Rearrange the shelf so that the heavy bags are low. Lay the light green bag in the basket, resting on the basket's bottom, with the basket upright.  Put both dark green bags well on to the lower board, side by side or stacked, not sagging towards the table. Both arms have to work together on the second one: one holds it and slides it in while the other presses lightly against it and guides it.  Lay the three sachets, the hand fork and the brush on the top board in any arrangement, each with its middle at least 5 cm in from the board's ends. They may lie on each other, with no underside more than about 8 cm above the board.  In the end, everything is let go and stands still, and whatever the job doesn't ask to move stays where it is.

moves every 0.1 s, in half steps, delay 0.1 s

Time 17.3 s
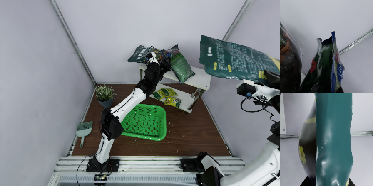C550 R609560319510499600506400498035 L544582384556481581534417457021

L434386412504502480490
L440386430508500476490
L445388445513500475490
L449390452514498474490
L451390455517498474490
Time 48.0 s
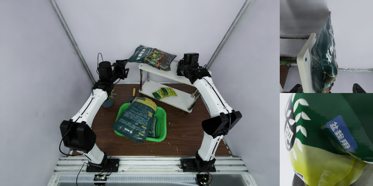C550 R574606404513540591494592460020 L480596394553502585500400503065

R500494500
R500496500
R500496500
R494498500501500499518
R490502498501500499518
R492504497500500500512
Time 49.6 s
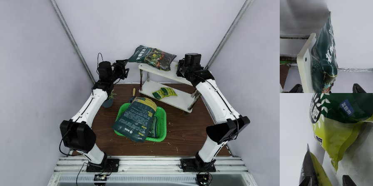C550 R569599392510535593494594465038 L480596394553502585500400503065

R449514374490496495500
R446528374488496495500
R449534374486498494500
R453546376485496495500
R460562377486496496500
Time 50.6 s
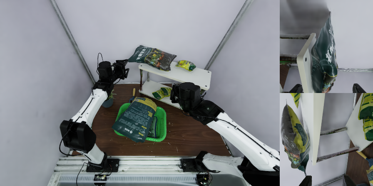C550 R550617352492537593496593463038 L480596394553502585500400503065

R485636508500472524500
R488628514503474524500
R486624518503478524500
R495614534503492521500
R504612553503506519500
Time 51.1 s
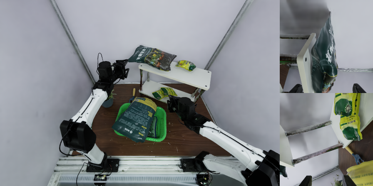C550 R551644356479536591488592462038 L480596394553502585500400503065

R519604572501526513500
R535594581501540510500
R542568570503542506500
R545546559503542503500
R533514537505530503500
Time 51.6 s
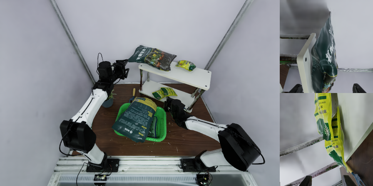C550 R555663370495536593477590464038 L480596394553502585500400503065

R525502518504520502500
R518510502497512500500
R516520497493508498500
R513524496492506497500
R513526496490504495500
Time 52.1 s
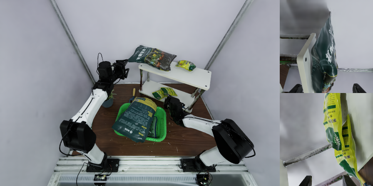C550 R556660373500531595472591471038 L480596394553502585500400503065

R510526496490504495500
R509526495490502495500
R504522496492500497500
R502514496
R500510497
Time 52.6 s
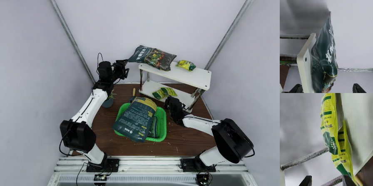C550 R558662372503534594473591468038 L480596394553502585500400503065

R499506499
R499504499
hold
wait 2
R499508511
R500514524
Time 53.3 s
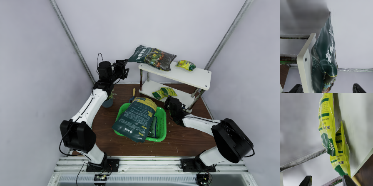C550 R558663372503535594473591467038 L480596394553502585500400503065

R502522547
R499516568507498502500
R496506582511498503500
R493502585513496502500
R490494576513494502500
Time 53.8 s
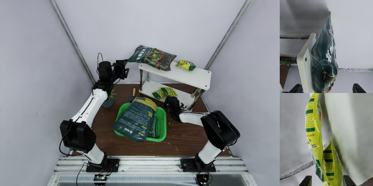C550 R560673383505538592473589464038 L480596394553502585500400503065

R489488566511494501500
R489484550511494501500
R489482542511494501500
R489480529508496500500
R489480518508496500500
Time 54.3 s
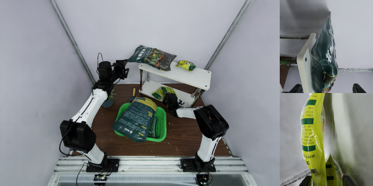C550 R561675392505537593473590466038 L480596394553502585500400503065

R489482512507496499495
R489482512507496499495
R489480512507496499490
R489480512507496502490
R490482509507496502490
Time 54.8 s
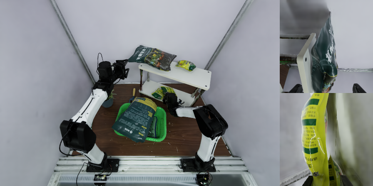C550 R560674393505536593473590467026 L480596394553502585500400503065

R491486505506496500490
R493490504504496502490
R493490504504498502490
R494480503504498502490
R496470498504498502491
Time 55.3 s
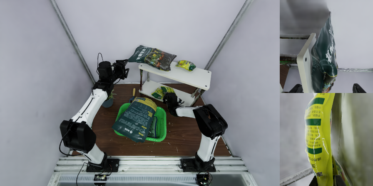C550 R560674393504535594474591467017 L480596394553502585500400503065

R498450491504500502492
R497430484504500502492
R498404464504500502495
R497382446505500503505
R497370422507502502500
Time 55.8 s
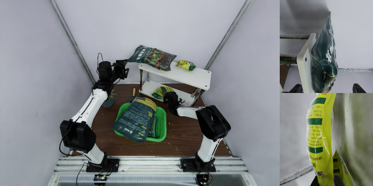C550 R559667391502536593475590465015 L480596394553502585500400503065

R499380404506502500500
R498414384500500494500
R498440375495500488500
R491462368494498481500
R486468365497494476500
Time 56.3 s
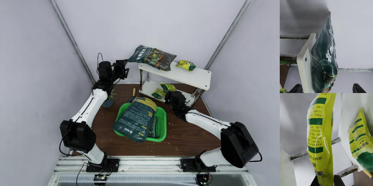C550 R553646371494532594477592467015 L480596394553502585500400503065

R486470365499492472500
R490470366500492470500
R494472371500494470500
R497476374502496469500
R506486393500500470500
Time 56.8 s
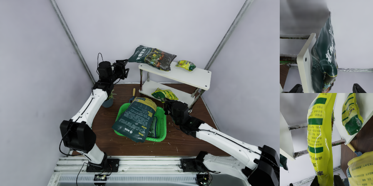C550 R541637345482531593494594467015 L480596394553502585500400503065

R516496413500504473500
R531506451500510476500
R538506477501514483500
R541502492502516487500
R537498493503514492500
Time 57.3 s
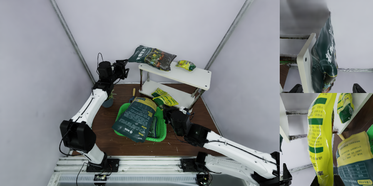C550 R539637335481534592505594466015 L480596394553502585500400503065

R533496495505512493500
R531494496504512496500
R527494494504510496500
R519502497502508496500
R511508498499504496500
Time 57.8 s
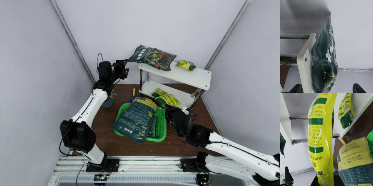C550 R543635335486532594504595468015 L480596394553502585500400503065

R503508500
R500506500
hold
hold
hold
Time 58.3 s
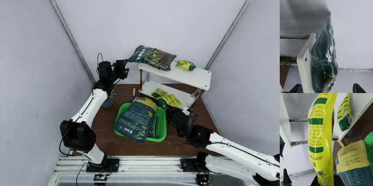C550 R544636334487533593505594467015 L480596394553502585500400503065

R504478496503496500500
R512452492506494500500
R523410487511488501500
R529370482517484504500
R531340480521480505500
R531336478520478504500
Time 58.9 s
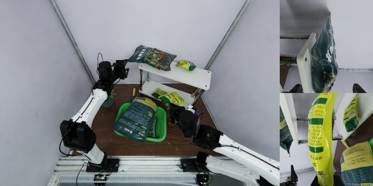C550 R549621332483527595507596474015 L480596394553502585500400503065

R530348476518474500500
R527360476516472497500
R536370486514472495500
R544374498514470498500
R559404527511472498500
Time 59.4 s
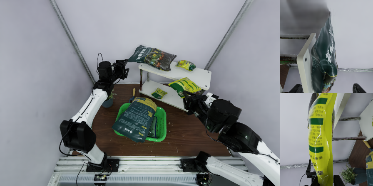C550 R561593331477516596506599485015 L480596394553502585500400503065

R560434548509470498500
R553470565506466497500
R540486574504460499500
R534486580507458502500
R537466580515460502500
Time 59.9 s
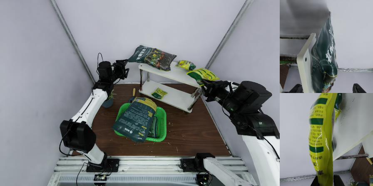C550 R585594348480523595505597478015 L480596394553502585500400503065

R543444574524466500500
R550426573533470497500
R541444563526472493500
R534474553515474489500
R508502527501478486500
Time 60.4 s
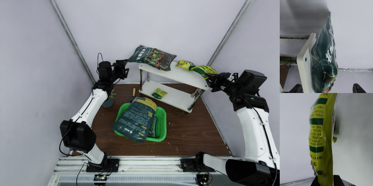C550 R600597365473524593504597476014 L480596394553502585500400503065

R493520507494480484500
R481520493494482487500
R482514492495484488500
R486500496499486493500
R486490499504488496500
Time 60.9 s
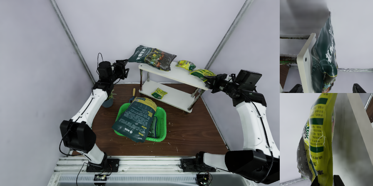C550 R602605366471534589512594468014 L480596394553502585500400503065

R487482501507490499500
R487480501506490500500
R487480501506490500500
R487480501507490502500
R487482501505492503500
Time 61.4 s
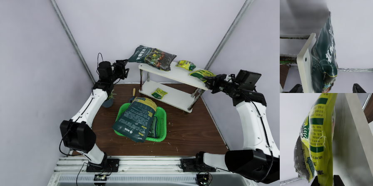C550 R601605366470535589514594468014 L480596394553502585500400503065

R490482501507492502500
R493482501506494500500
R496484501506496500500
R499488501
R501494501
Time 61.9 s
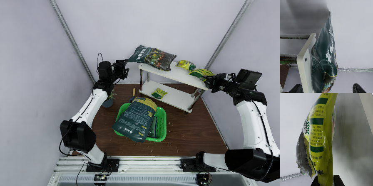C550 R600603366466533588514594470014 L480596394553502585500400503065

R503496500
R503496500
R504496502
hold
hold
hold
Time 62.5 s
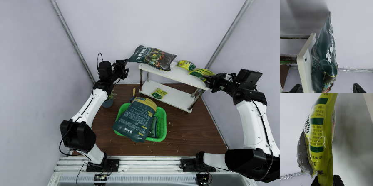C550 R600603366466532588514595471014 L480596394553502585500400503065

hold
hold
R496504498500502500518
R490506498500502500518
R492508497497502500511
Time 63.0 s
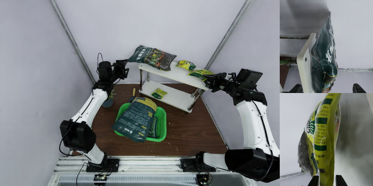C550 R600602366466530589515595473031 L480596394553502585500400503065

R492516494494502503500
R496518493491504502500
R497518494491504502500
R504514480491504502500
R509510468491504502500
R510502440491504502500
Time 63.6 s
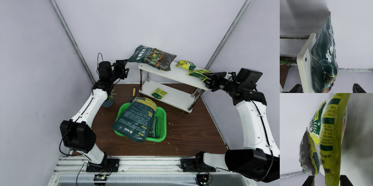C550 R599601366466530589515595474031 L480596394553502585500400503065

R511496417491502502500
R470498401491500502500
R426510397488496505500
R389532406484494506500
R384554419478498509500
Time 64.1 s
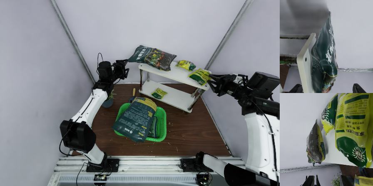C550 R590591348465523591519597483031 L480596394553502585500400503065

R395590449474502510500
R406616474470504508500
R429644510471502507505
R444652534476500503505
R458658552482498500506
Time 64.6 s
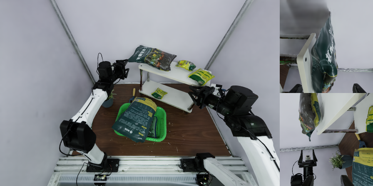C550 R566606340453528584519596478035 L480596394553502585500400503065

R455650554489492499500
R449640554494486500500
R445636552496482501500
R446634554497480500505
R446634551499478501505
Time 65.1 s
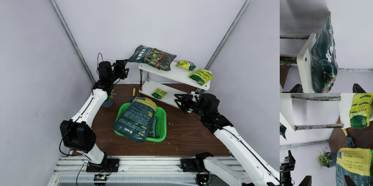C550 R556634350446533577521595475040 L480596394553502585500400503065

R463634558500480500500
R478634560500484500500
R502626568503488500500
R522620569503492500500
R529598560
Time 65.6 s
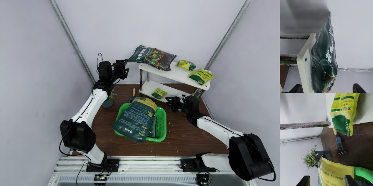C550 R552659364439533572522594476043 L480596394553502585500400503065

R525580542
R510546518
R504526504
R503518497
R504524496495500497500
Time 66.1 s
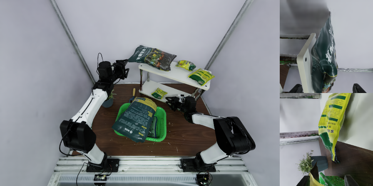C550 R554665370437529572522596481043 L480596394553502585500400503065

R506530495492500497500
R506532495490502498500
R505530493490502498500
R502524493492500500500
R502520493492500500500
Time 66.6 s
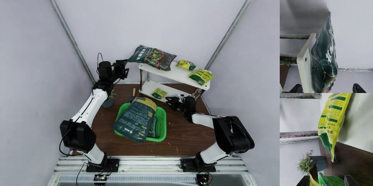C550 R555667370437530572523595480043 L480596394553502585500400503065

R502518493493500498500
R502516493494500500500
R500510494
R500506497
hold
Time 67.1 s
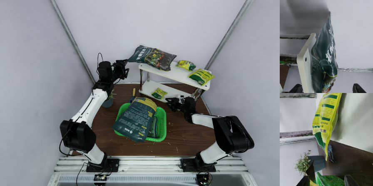C550 R555669369437532571523595477043 L480596394553502585500400503065

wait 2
R491500511
R482504519497500500500
R466506536
R453498556500502500500
R444494566
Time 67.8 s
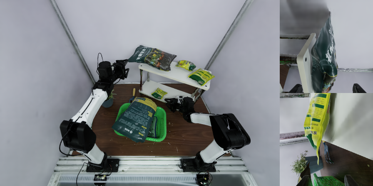C550 R552673372437535569524594474043 L480596394553502585500400503065

R445498568501504501500
R456500561501506501500
R460498555501508501500
R471494542501506501500
R475490536504506502500
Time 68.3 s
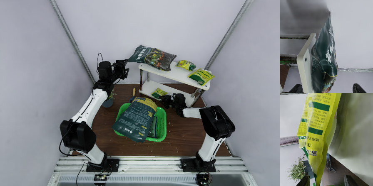C550 R543677381436536568524593473043 L480596394553502585500400503065

R486486526504506502500
R489486518504506502500
R489482515504504502495
R491480516504504502495
R491480514504504502490
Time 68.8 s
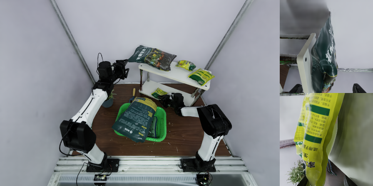C550 R542677383437537568524593473039 L480596394553502585500400503065

R491484514504504502490
R492488510504502502490
R495492507501502501490
R500494506501500501490
R501496504501500501490
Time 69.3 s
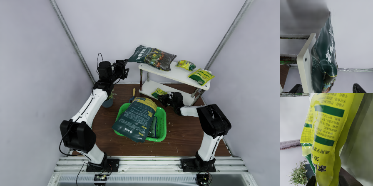C550 R541675384437535570523594474020 L480596394553502585500400503065

R503488500500500500490
R504478496500500500491
R510454491500500500492
R515430484501500499494
R532402466501500499494
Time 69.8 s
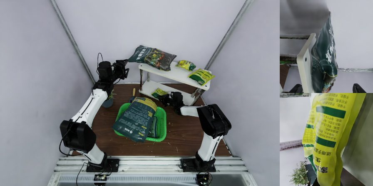C550 R541674384438537569523593471011 L480596394553502585500400503065

R542376454506500500495
R551358438511502503495
R554358422513502502505
R528382394510512502500
R505406377506520500500
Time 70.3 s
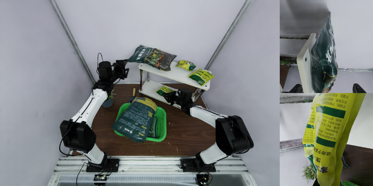C550 R550653373442536573522593471010 L480596394553502585500400503065

R485428363503534500500
R473438365501544501500
R483442373504556502500
R498446384504566502500
R518458409504566502500
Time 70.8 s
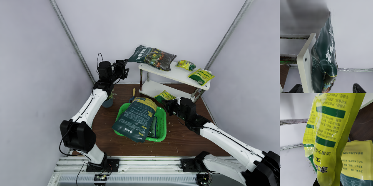C550 R537641343454536581517593468010 L480596394553502585500400503065

R533466430504564502500
R548472470504552502500
R553466496508540503500
R545458508511528506500
R532456506511518506500
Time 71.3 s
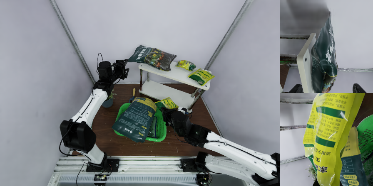C550 R538642334475540588514592463010 L480596394553502585500400503065

R524456506510512508500
R520456504511508509500
R514462504510506508500
R507476502507504505500
R501490504
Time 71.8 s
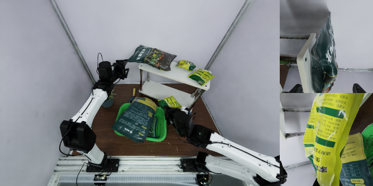C550 R541636334478535591509594466010 L480596394553502585500400503065

hold
hold
hold
hold
R497504500
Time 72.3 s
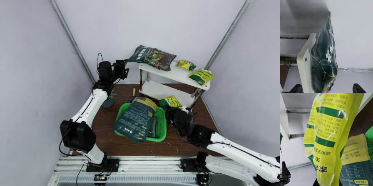C550 R541635334478534592508594467010 L480596394553502585500400503065

R497506500
R497506500
R499506499
R499506499
R499504499
R499504499
R501480504501506499500
R504458507506514497500
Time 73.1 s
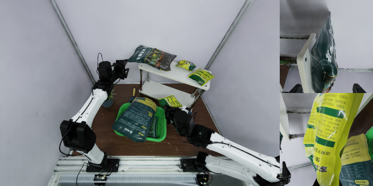C550 R541636335478534592508594467010 L480596394553502585500400503065

R508416515510526496500
R515386519514536495500
R519370521516544494500
R529372520516550491500
R533382519512554486500
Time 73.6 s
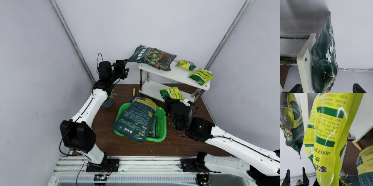C550 R540612340496523597502597477010 L480596394553502585500400503065

R536388516509556484500
R541394528510556481500
R548402538508554479500
R560432564504548478500
R569456586498542477500
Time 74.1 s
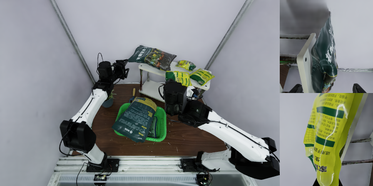C550 R543587349527512596498599488010 L480596394553502585500400503065

R573490602494532478500
R561508609494520484500
R552520612492508488500
R541524617493502493500
R525540596487496501500
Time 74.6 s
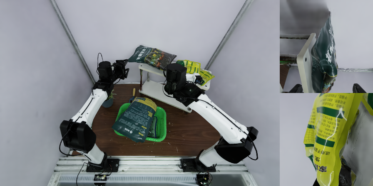C550 R560587371548511587503599486010 L480596394553502585500400503065

R512560576480492507500
R496576541472490511500
R491590516467490514500
R489586502468492512500
R492578497471494510500
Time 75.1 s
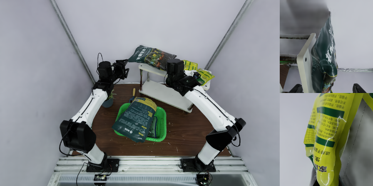C550 R562597381545523586498597475010 L480596394553502585500400503065

R493556495478496506500
R499538496486498505500
R499528496489500502500
R500530497489500502500
R500530497487500501500
